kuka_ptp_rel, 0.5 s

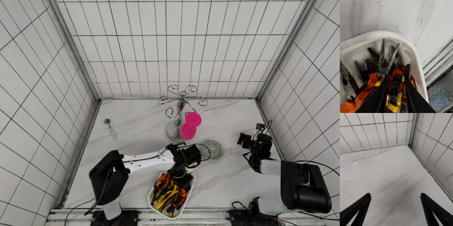R joints -10 84 23 36 4 4, 375 -378 89, 88 -21 -41, -25 -97 -4, 94. L joints -61 100 69 -55 11 -12, 133 5 68, -13 -17 -98, -76 -62 21, 32. Camera -132 57 884, 65 0 -76, -1 -100 -1

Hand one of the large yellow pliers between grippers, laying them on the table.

L: PTP_REL {A1 0.08, A2 -0.16, A3 -0.02, A4 0.16, A5 -0.17, A6 -0.29}
L: GRIP(0.0)
